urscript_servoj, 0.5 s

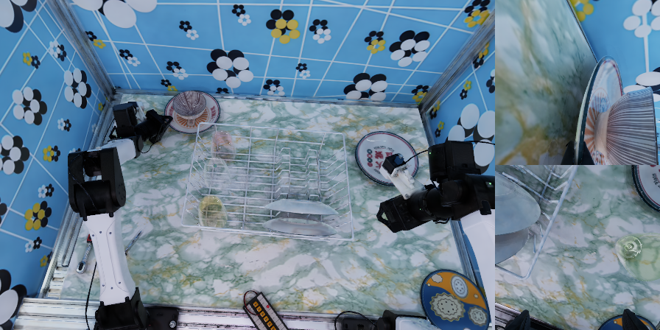R joints -1 75 76 -78 -7 -26, 253 -292 218, 22 11 -97, 42 -91 -1, 69. L joints 12 145 96 15 36 -54, 623 334 22, 77 -44 -45, 26 -43 86, 5. Camera 10 39 865, 47 1 -88, 5 -100 1
servoj([-0.0225, 1.3131, 1.3312, -1.3671, -0.1161, -0.4578]) # right
rq_move(62) # right
servoj([0.2105, 2.5315, 1.6797, 0.2662, 0.6278, -0.9458]) # left
rq_move(241) # left

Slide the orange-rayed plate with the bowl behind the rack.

servoj([0.1157, 2.6003, 1.8383, 0.1425, 0.6967, -0.8786]) # left
rq_move(255) # left
